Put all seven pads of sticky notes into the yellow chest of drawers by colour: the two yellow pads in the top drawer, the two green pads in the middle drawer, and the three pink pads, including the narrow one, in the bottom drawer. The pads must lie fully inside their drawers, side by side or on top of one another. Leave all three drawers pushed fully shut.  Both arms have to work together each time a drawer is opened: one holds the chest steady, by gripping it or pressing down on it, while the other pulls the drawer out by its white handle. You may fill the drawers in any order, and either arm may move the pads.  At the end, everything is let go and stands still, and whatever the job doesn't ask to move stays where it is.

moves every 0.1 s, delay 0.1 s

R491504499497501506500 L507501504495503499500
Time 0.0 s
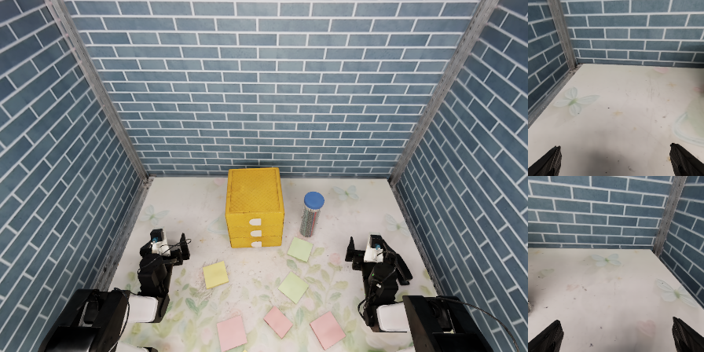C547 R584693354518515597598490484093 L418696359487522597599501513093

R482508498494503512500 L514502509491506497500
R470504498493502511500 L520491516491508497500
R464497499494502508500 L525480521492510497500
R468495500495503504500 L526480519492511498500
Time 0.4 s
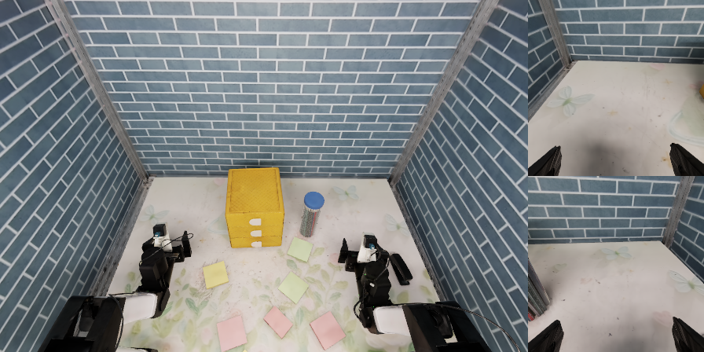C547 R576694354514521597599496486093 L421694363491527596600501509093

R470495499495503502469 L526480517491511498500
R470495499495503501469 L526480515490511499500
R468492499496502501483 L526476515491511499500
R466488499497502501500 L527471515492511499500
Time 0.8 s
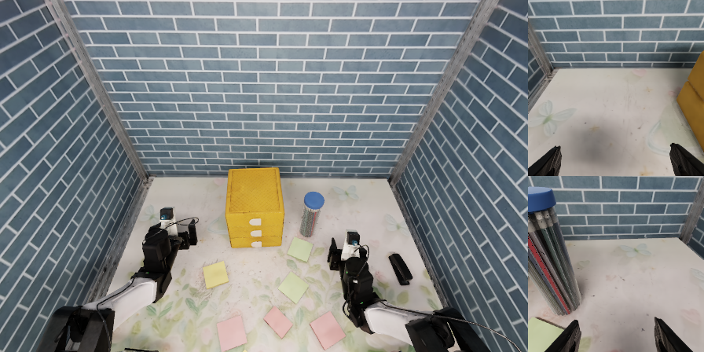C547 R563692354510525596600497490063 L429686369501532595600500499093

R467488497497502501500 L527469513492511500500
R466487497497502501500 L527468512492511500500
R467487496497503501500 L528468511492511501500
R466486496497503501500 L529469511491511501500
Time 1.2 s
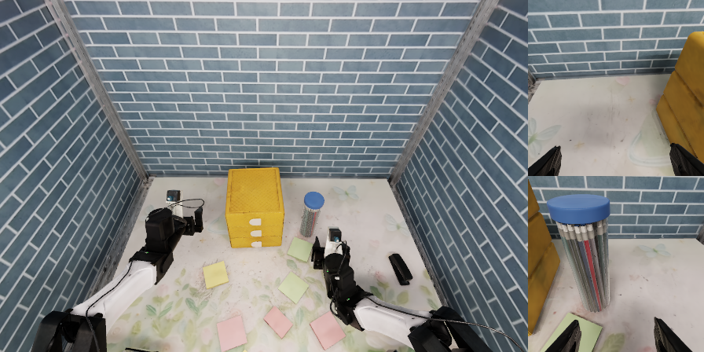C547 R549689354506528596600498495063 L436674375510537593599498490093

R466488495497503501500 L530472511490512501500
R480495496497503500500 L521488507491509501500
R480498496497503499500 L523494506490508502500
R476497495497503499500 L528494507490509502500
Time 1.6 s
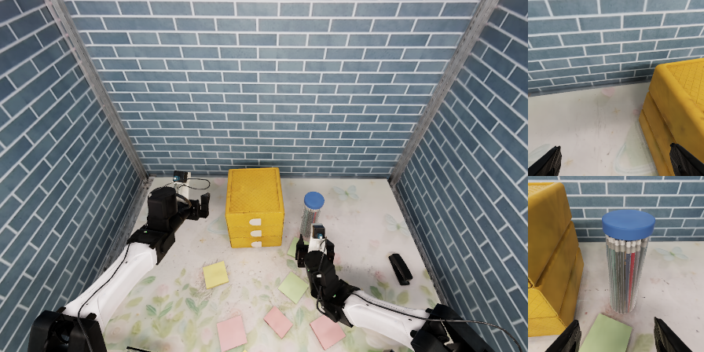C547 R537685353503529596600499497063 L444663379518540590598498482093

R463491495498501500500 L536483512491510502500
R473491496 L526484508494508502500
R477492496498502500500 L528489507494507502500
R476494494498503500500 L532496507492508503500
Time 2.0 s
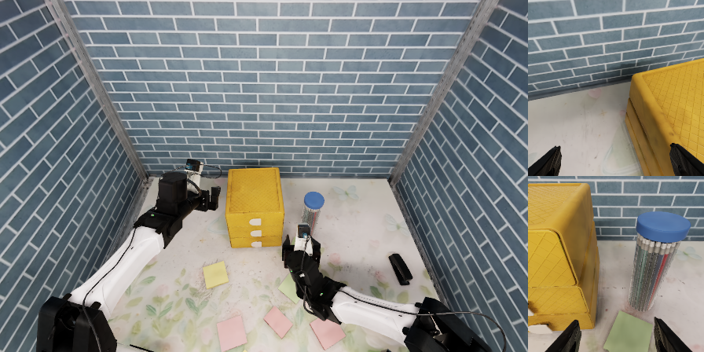C547 R526683352500530595600500500063 L453658383524546585597498474093

R465491493498501500500 L541494512492509503500
R474493494 L531496508494507502500
R476494495 L529498507494507503500
R475495494498503499500 L532501507493507503500
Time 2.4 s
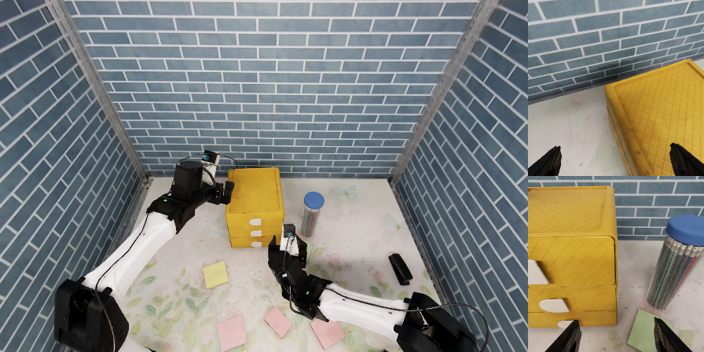C547 R515680350497532595600501503063 L464655386530551580594498466093

R467493493 L539499511492508503500
R476494493499502499500 L532502507494507503500
R482495494499502499500 L526505504493506503500
R485497495499503498500 L521506502494505503500
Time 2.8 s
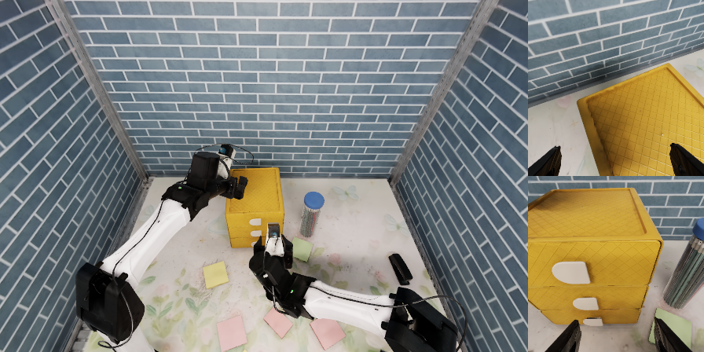C547 R504678348495533594600501505063 L475655389534556575591498460093

R482495496 L522504505495505503500
R483495496 L522505503495505502500
R489496496500502499500 L519505501496504502500
R493497497 L515504502497504502500
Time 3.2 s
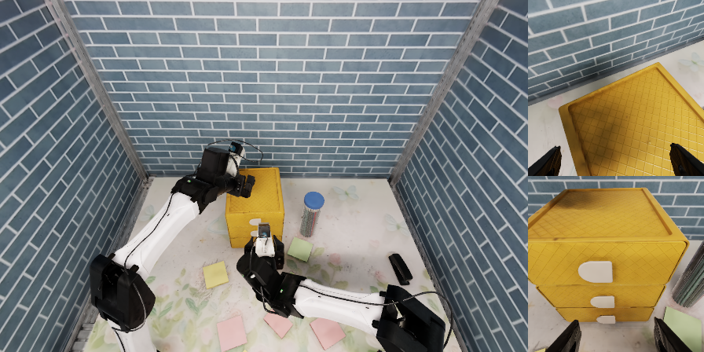C547 R498677347495534594600501505063 L481655390536560572590498457093

R494497498 L512503502498503502500
R492496499 L511502503498503501500
R492495498 L511502503498503501500
R492495498 L512502503499503501500
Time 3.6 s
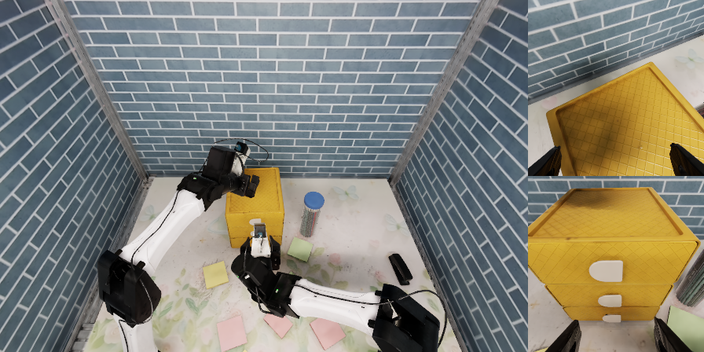C547 R495677347494535594600501506063 L484656391537562570589498455093

R494495498500502499500 L512502502499503501500
R497497499 L509502501
R500498499 L506501501
L504500501
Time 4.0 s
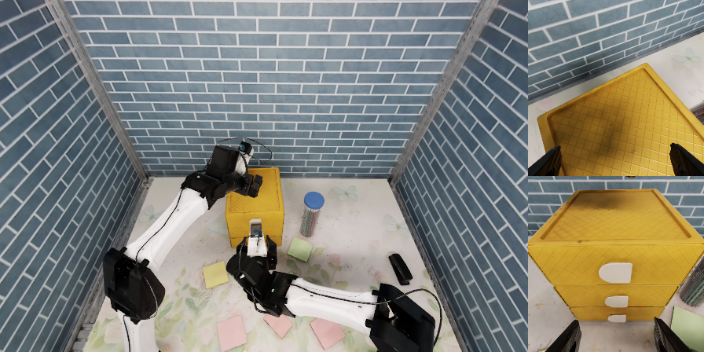C547 R493676347494535594600501506063 L487657391537563568589498454093

L503500502
R500498499 L504500502
L503500501
L503501500
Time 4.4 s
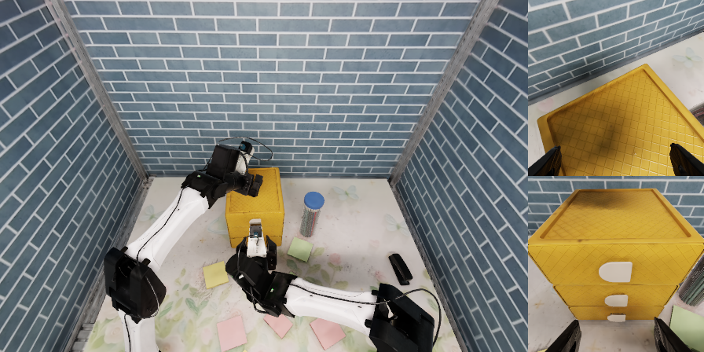C547 R493676346495535594600501505063 L487656391537563568588498453093

L502501499
hold
hold
hold
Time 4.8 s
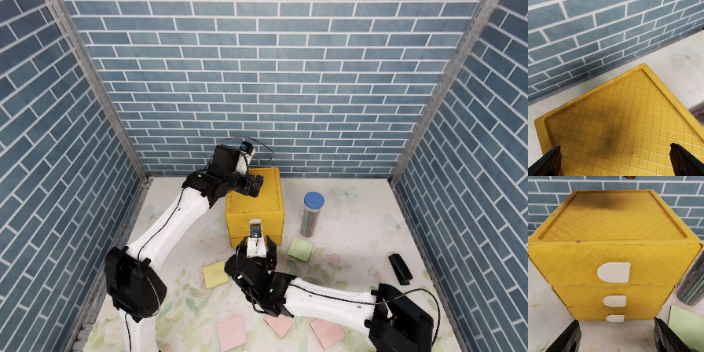C547 R493676346496535594600500504063 L487657391538563568588498452093

hold
R496499511501499501500 L501508501
R492499521 L501516503501500499500
R492498530 L501521502
R494498535 L500521501
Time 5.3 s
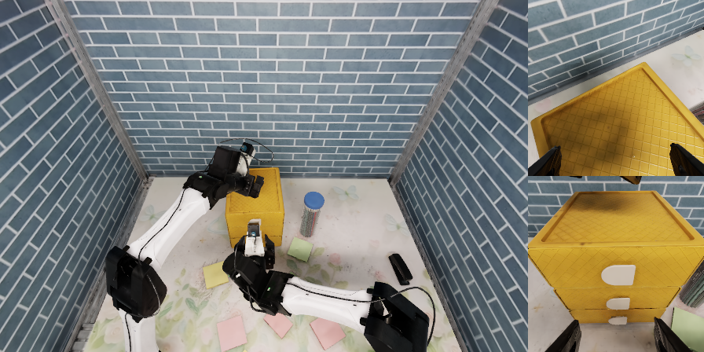C547 R491676348497534594600500504063 L488660391538564567588498452093

R497497533 L500510501
R497497528 L500503502503499498500
R496498521 L500502501503499498500
R497498517500497500500 L499503501503499498500
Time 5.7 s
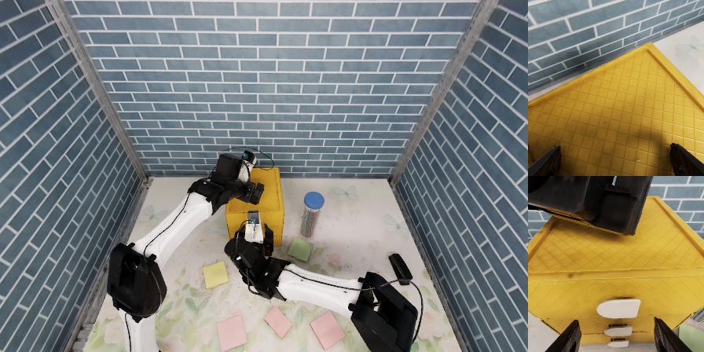C547 R491676358498534594600501502063 L488667391538565566588498452093

R497499512 L499506500503499498500
R497499509 L498510498
R498499506 L496514495
R499499505 L495519494498499501500
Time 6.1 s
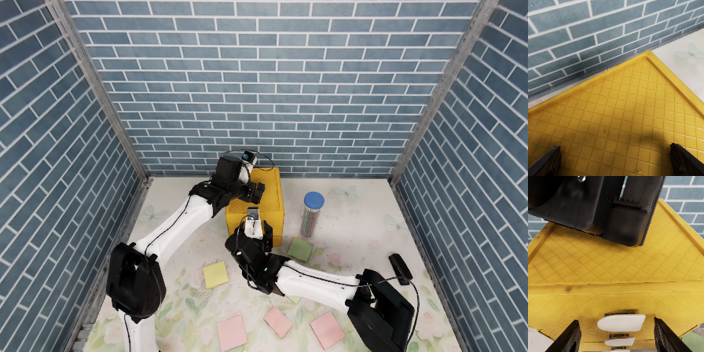C547 R491676360498534594600500502063 L489667393539560569588498452093

R499498505500498501464 L495519493496499502500
R499499505500498501464 L495518492495499502500
R499499505500499501481 L494518492494499503500
R497499503500498501491 L494519492494499503500
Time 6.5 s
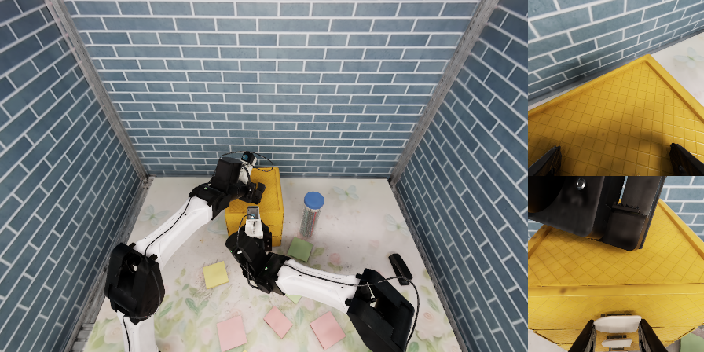C547 R491676361498534594600500502037 L489667394540558571588498452093

R498498503500498501490 L494519492494499503500
R498498503500499501490 L494518492494499503500
R500499490 L494518491494499503500
R503500478500501501490 L494518491494499503500
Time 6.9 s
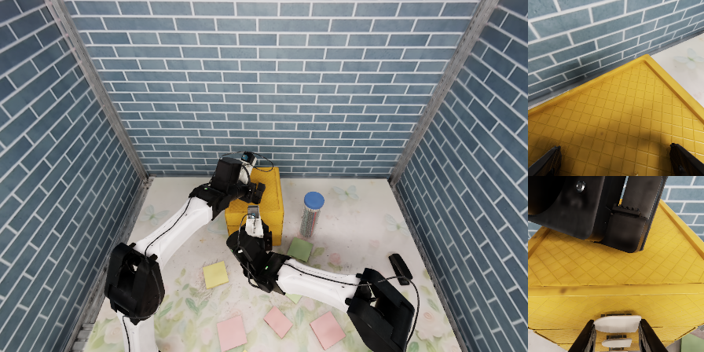C547 R491676361498534594600500503037 L489667394540558571588498452093

R504501463 L495517492494499503500
R507503451 L495517493494499503500
R507503454 L496516494494499503500
R507503452 L496517494493500503500
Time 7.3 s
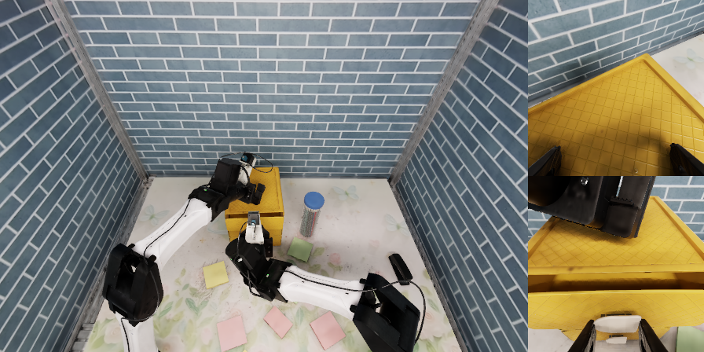C547 R492676355497533594600500503037 L489667393541557571588498452093

R507503450 L497516494494500503500
R507504454 L497516494494500503500
R508504452 L496516495494500503500
R508505450 L497516495494500503500
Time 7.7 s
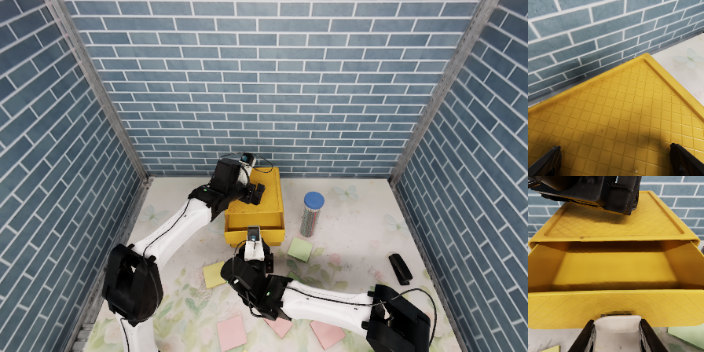C547 R492676344498533594600500503037 L489667393540557571588498452093

R508505455 L497516495494500502500
R508505453 L497515495494500502500
R508505451499500500490 L497516496495500502500
R507505453 L497515496495500503500
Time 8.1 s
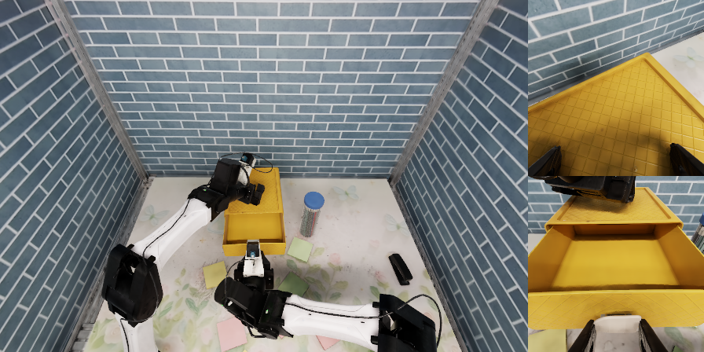C547 R492676333498533594600500502037 L489667393540558571588498452093

R506504459499499500490 L498516496495500503500
R505504472 L497515496495499502500
R505503481 L497515497495499502500
R504503486 L497515496495500502500
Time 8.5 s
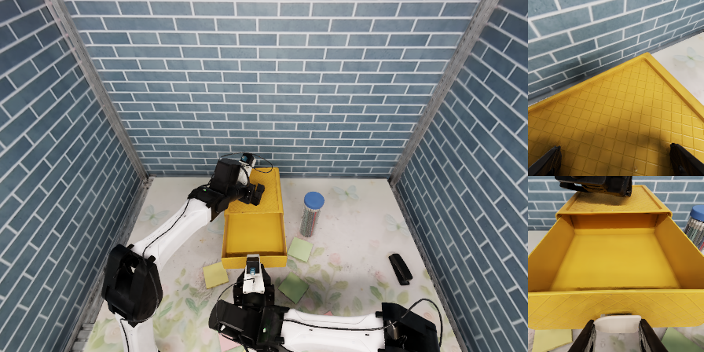C547 R492676324498532595600500502037 L489667393540558571588498452093

R504504488 L497516496495500502500
R504504489 L497505495494500503500
R504504489 L496495493493500504500
R504503490 L496495493493500503500
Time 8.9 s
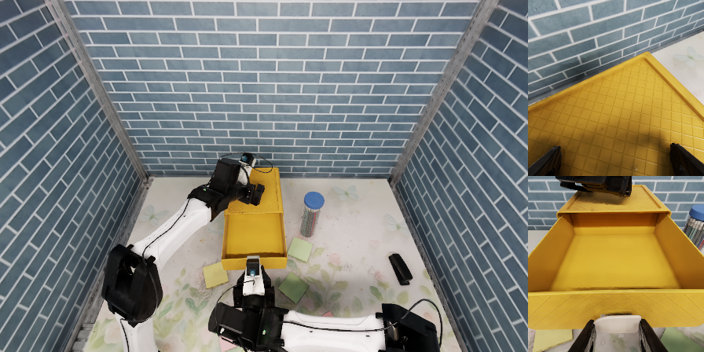C547 R492676323498532595600500502037 L488667392540560570588498452093

R503503493 L498487499497500501500
R503503496 L501481505
R503503499 L503475508503499498500
R502503500 L505472511506499497500
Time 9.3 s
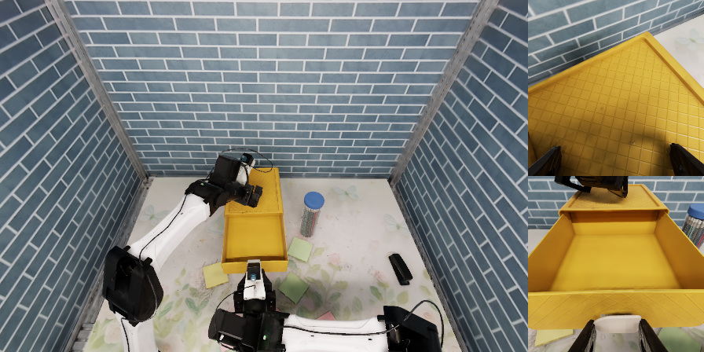C547 R493676320497532595600500503037 L486667388536568563588498452093

R501503501 L505468513508499496500
R501502502 L506465515510499495500
R501502502 L507462517511500494500
R501503502 L508459518512500493500
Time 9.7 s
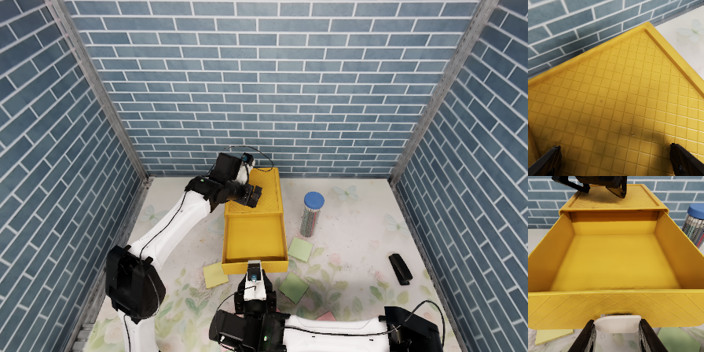C547 R493676320497532595600500503037 L486667386535572560588498452093

R501502501 L508456519514500493500
R500502501 L509455520515499493500
R500502500 L509455521516499492500
R500502500 L509455522516499492500
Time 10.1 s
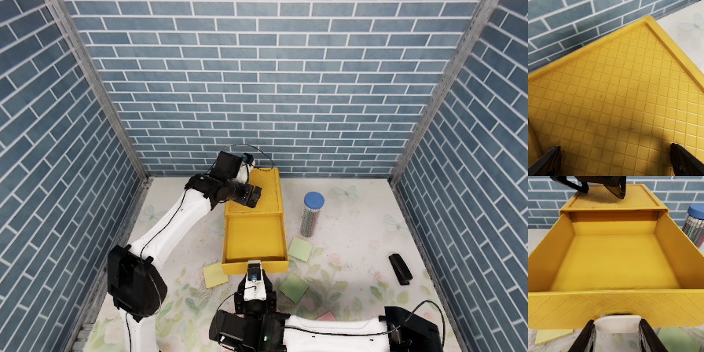C547 R493676320497532595600500503037 L485667385533575557588498452093

R500502500 L510455522517500491500
R500502500 L510455523517499491500
R499502500 L510455523518499491500
R499502499 L510457523517499492500
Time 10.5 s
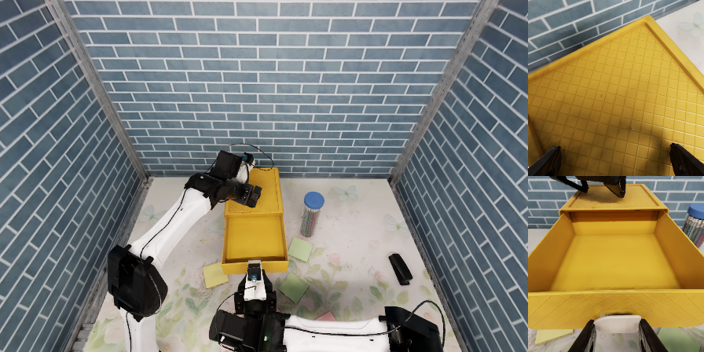C547 R493676320497532595600500503037 L485666386534574558588498452093

R499502500 L509464520515500492500
R499502500 L508471517513500494500
R500502500 L506480513510500495500
R499502499 L505485509507500496500
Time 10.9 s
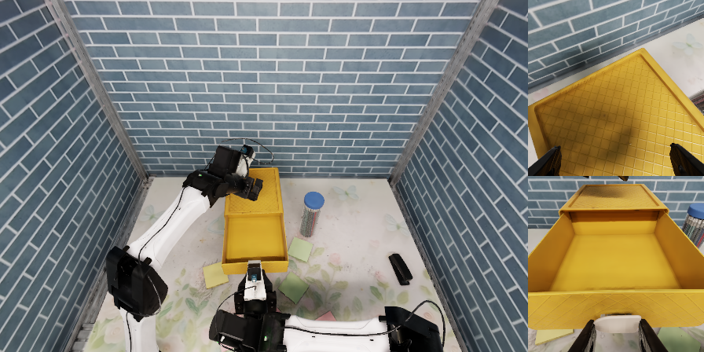C547 R493676320497532595600500503037 L487659389537568564588498452093

R499502500 L503488507506500497500
L502492504504500498500
L501495502
R499502499 L500498500
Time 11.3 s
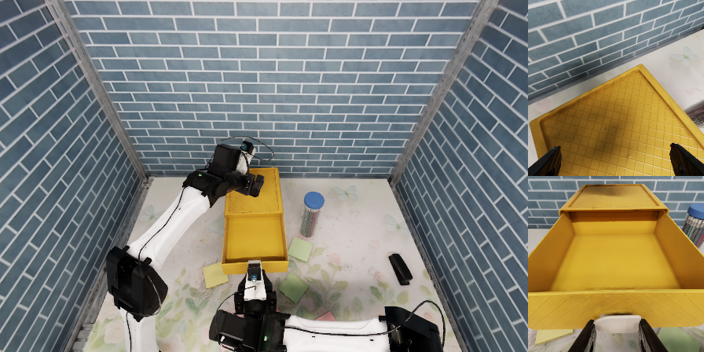C547 R493676320497532595600500503037 L488656391539563567588498452093

L499500498
L499501498
L499501498
L499501498
L499501498
L499501498
L499501498
L499500498
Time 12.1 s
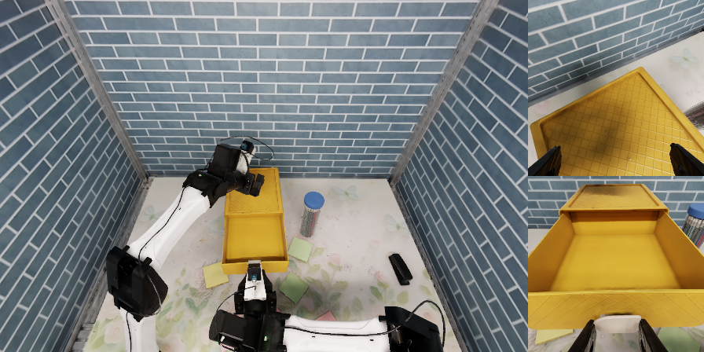C547 R493676320497532595600500503037 L488656392539562568588498452093

L499499498
L499498498
L499498498
R500501500499499500536 L499498498
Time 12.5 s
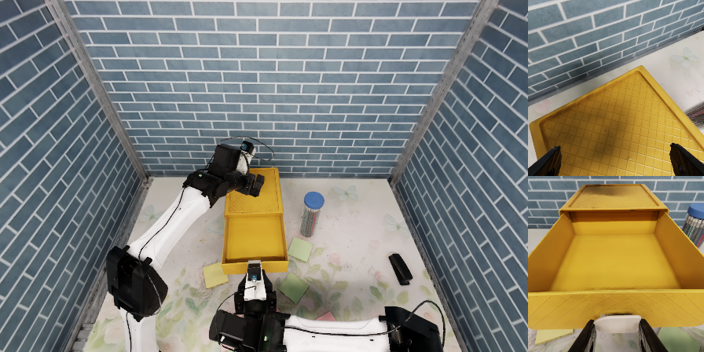C547 R493676320497532595600500503037 L488657392539563568588498452093

R500501500499500500536 L499499499
R502496502502501499524 L500499499
R504484504507503499500
R505479505508503500500
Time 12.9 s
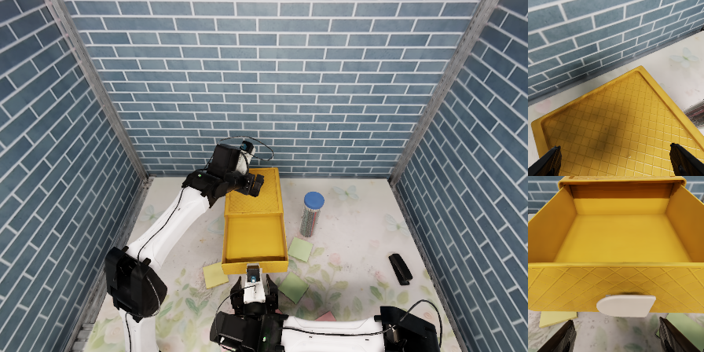C547 R491682319493540591600501507072 L488656391539563568588498452093

R505479505508503500500
R508481498507504500500 L492500489499507501500
R510484490506505500500 L484500477497513502500
R509488484503503500500 L476499468497516503500
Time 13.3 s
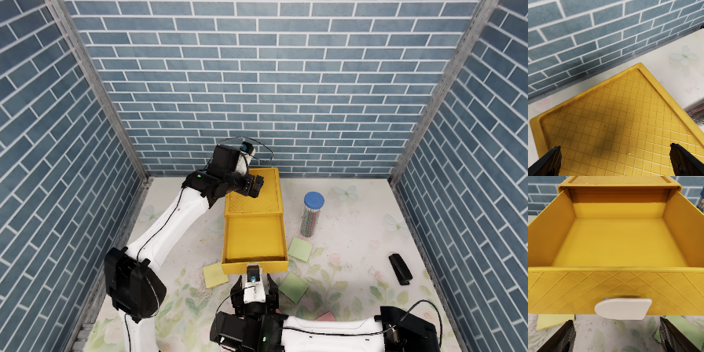C547 R492681319495538592600500505072 L487657389539564566587497450093

R506492479501500501500 L471495467498517503500
R506497479499499501500 L472498466498518502500
R506496486 L484502475498515502500
R504499483497497501500 L485507475498515502500
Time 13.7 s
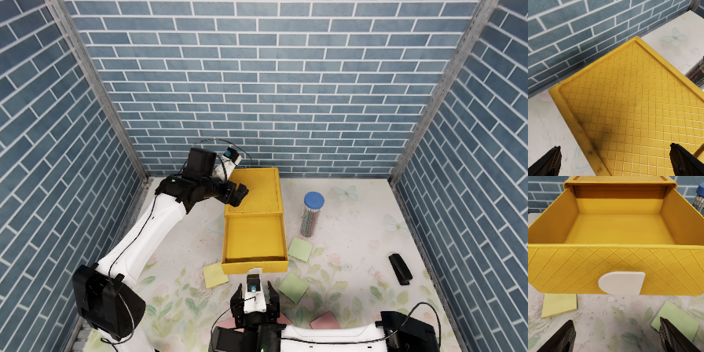C547 R492681313494539592600499507072 L475655380545566560581498441093

R502502477494494501500 L483509473498515502500
R500506470491491501500 L476510467497516502500
R501507476492493500500 L481504476499512501500
R502512478490492498515 L483505476500514501500
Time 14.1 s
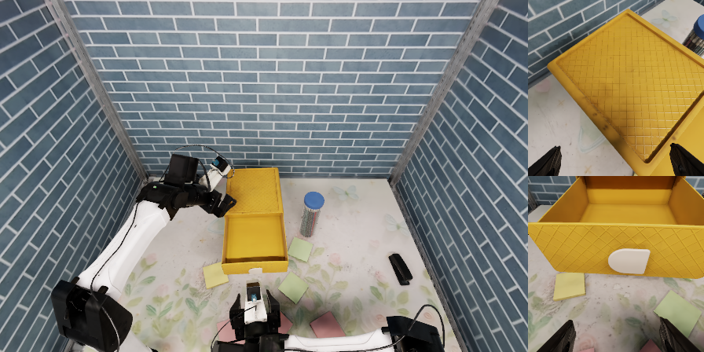C547 R491681306487544589599501513072 L467657372549569553575499434093

R502515478488491497515 L483512474500515502500
R501516474487489496507 L479518471499516502500
R500516473486488495507 L478524472499515502500
R500517473486487494507 L483527474500516502500
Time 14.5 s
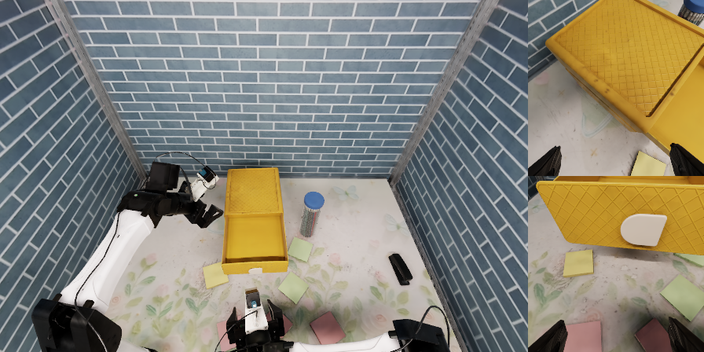C547 R490684300480553582598503521088 L458660365552570549568500427093

R502518474487487494500 L487531475500516502500
R502518475487487493500 L491535477500515501500
R501517475487487493500 L493536478501514501500
R501516475487487493500 L495536480501514501500
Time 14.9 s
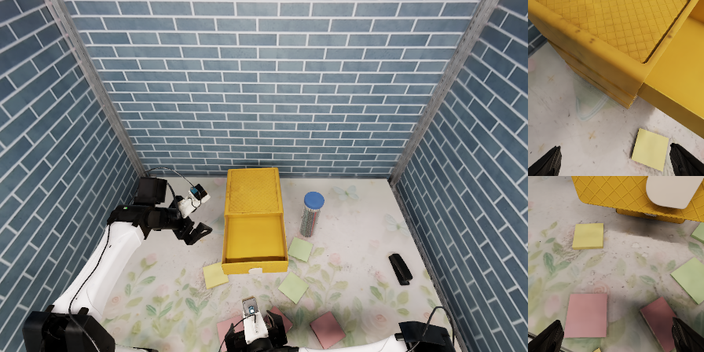C547 R490689293474565572595503532093 L452671357554574541561500420093

R502512481490489494500 L499522489503511500500
R503511481491489494500 L501522491503511500500
R503512481491489493500 L502526489502511499500
R503514479490488493500 L501535484501511500500
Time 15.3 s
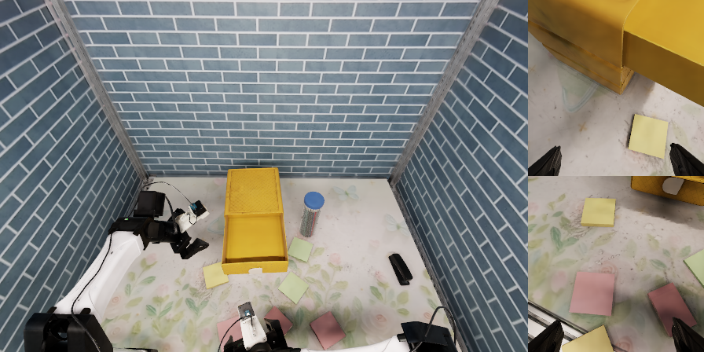C547 R489693288471573562591502540093 L449681351555576536554501416093

R503512483492490494500 L501527488500509499500
R503512483492490493500 L503527488501509499500
R503512482491490493500 L505527488502510499500
R502514481490489492500 L506536483500511499500
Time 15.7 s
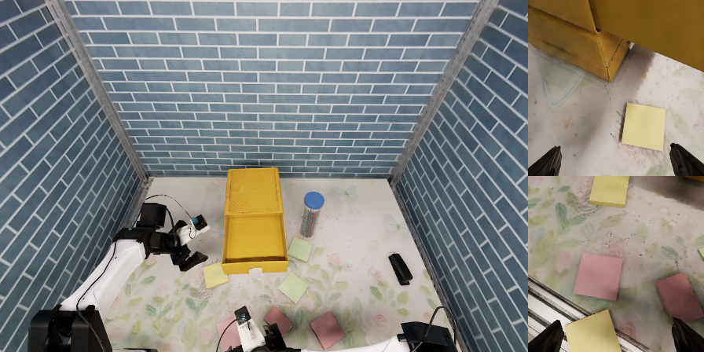C547 R489696284469579553588502548093 L448691346555578531548501412093

R502511484492491493500 L505527488500509499500
R501513483492490492500 L507526489501510499500
R500515482492489491500 L509528489500510499500
R499515482492489491500 L510533485499510499500
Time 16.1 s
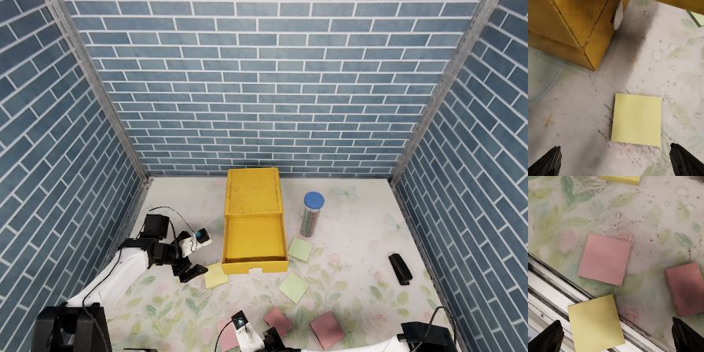C547 R489699279470585543584502554093 L448700341555579527542501409093

R498517479490488490500 L510531485497509499500
R497516478489488489500 L510526487497508499500
R497515480490488490500 L509521490497507499500
R499514482491489490500 L507515494498505498500
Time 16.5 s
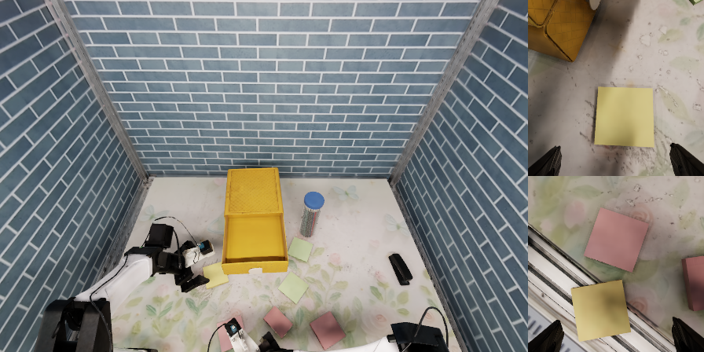C547 R488703274473591532578501562093 L450708337556580522536501407093

R501512485493491491500 L506511496498504498500
R500510487494492492500 L505508497498503498500
R500509488494493493500 L505507496497503498500
R501508490495494494500 L505508495496503498500
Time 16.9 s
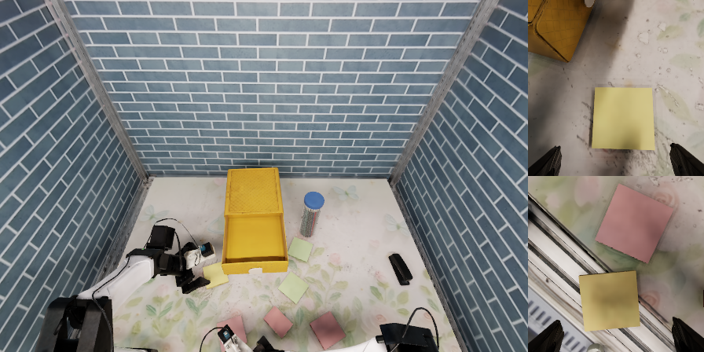C547 R487706270476594524573501568093 L450709337556580522535502406093

R501508491496494494500 L505508495496503498500
R500509491496494494500 L504506495497503498500
R500508492497495494500 L503502496498502498500
R501506494497497496500 L503500497
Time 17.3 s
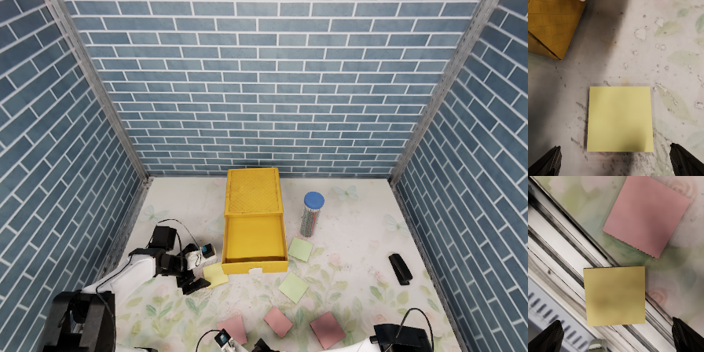C547 R486707268479596519570501571093 L451711336556580519533500406093

R502504496498498497500 L502500498
R502503497499498497500 L501500498
R502503498499498497500
R502503498499498497500
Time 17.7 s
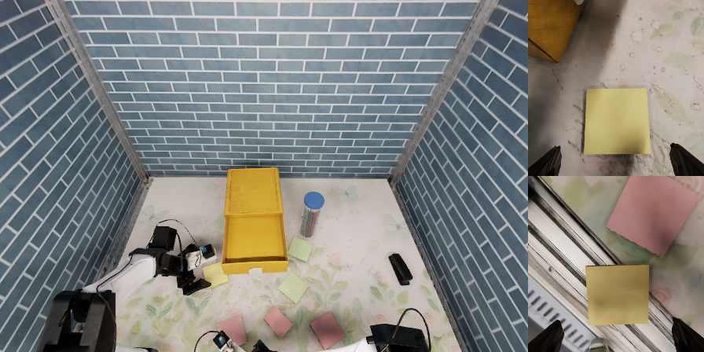C547 R486708268480596517569502572093 L451711335557580518532498405093

R501502498
R501502499
hold
hold
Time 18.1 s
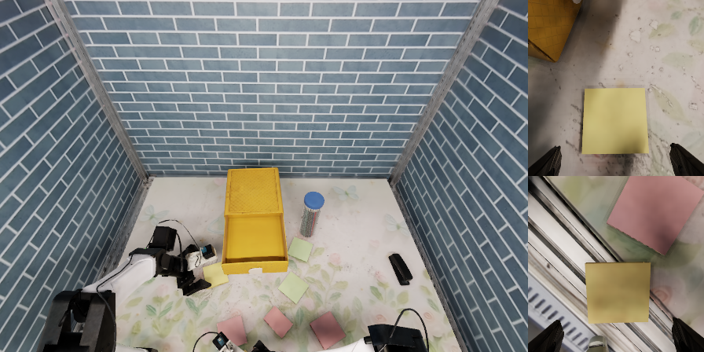C547 R487709267482597516568501573093 L451711335558580518532498405093

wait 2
R498509501500501501500 L504507505502500500500
R496518502 L508514508
R496518501 L507514507
R498521501 L506516506
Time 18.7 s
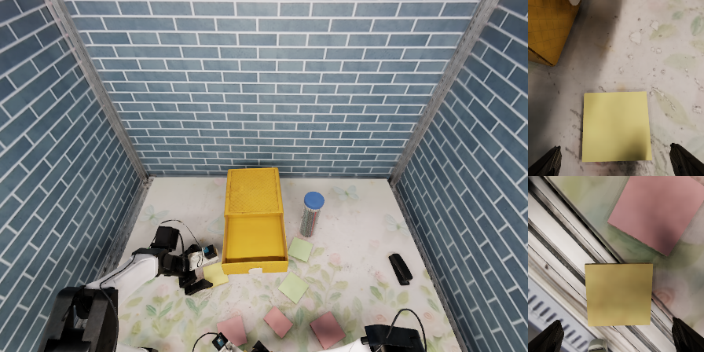C547 R486711267482597516568501573093 L453713336558580517530498405093

R499520502 L505514506502497500500
R500520502 L505515506502497500500
R500519502 L504514505501497500500
R500516503 L502512506501497501500
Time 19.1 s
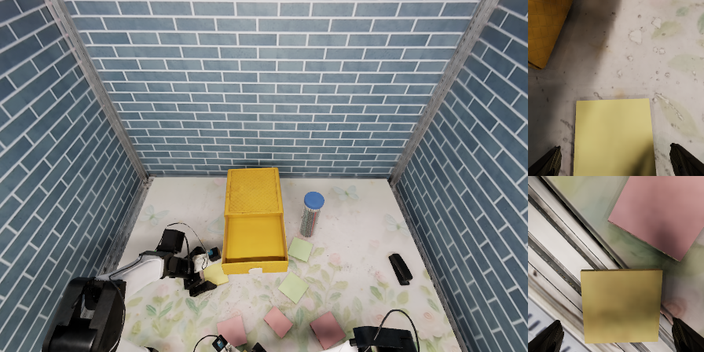C547 R486716267482597516568500573093 L456718336559579517530498405093

R501514503 L502510505
R502513503 L501511503
R503514504 L501511502
R503514504 L500512502499498502500
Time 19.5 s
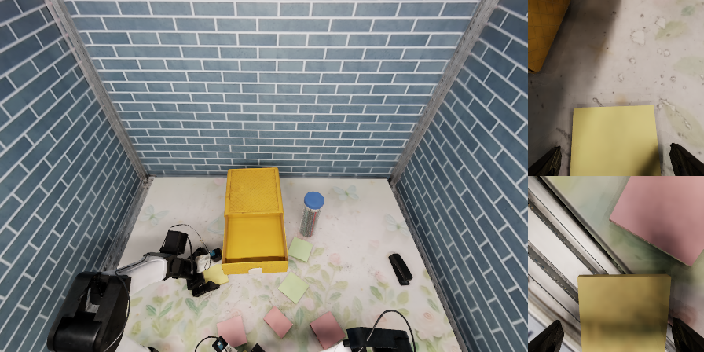C547 R485719267481597516568501574093 L457720337559579517530498405093

R503511504 L499509502
R503508503 L497507502500498502500
R503506503 L497503503501498502500
R504506503 L497503503501497502500
